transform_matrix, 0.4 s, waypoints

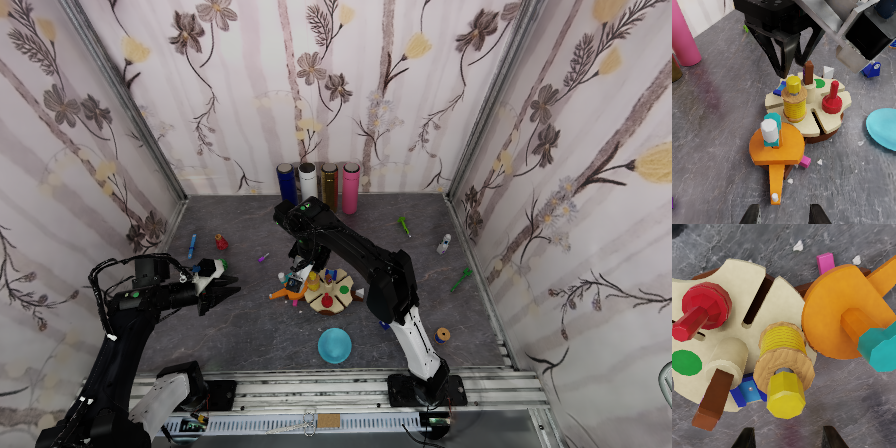R 293 0 159, 3 1 -100, 38 92 2, 33. L 214 196 211, 40 -83 -39, -91 -40 -7, 25. Camera -141 -59 877, 64 -1 -77, -2 -100 0
right matrix: -0.924 0.382 0.031 0.293 0.383 0.924 0.006 0.000 -0.027 0.018 -0.999 0.159; gripper: 0.033
left matrix: 0.100 -0.913 0.396 0.214 -0.380 -0.403 -0.833 0.196 0.920 -0.067 -0.387 0.211; gripper: 0.025

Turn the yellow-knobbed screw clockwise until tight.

right matrix: -0.927 0.374 0.004 0.291 0.374 0.927 -0.008 0.001 -0.007 -0.006 -1.000 0.156; gripper: 0.034
left matrix: 0.102 -0.912 0.397 0.213 -0.380 -0.405 -0.832 0.196 0.919 -0.066 -0.388 0.211; gripper: 0.026
